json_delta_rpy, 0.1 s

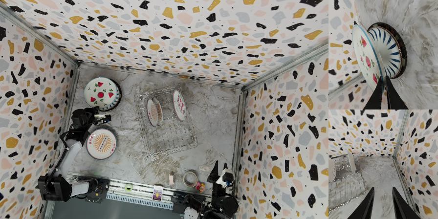R 282 -378 296, 92 -10 -38, -10 -99 4, 36. L 468 342 102, 70 0 -72, -72 -2 -70, 8. Camera 399 -89 1119, 12 2 -99, 16 -99 0

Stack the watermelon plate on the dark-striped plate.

{"right": {"grip": 0.39}, "left": {"position": {"x": -0.6, "y": -0.4, "z": -8.9}, "rotation": {"roll": -0.1, "pitch": -0.4, "yaw": 0.3}, "grip": 0.00}}
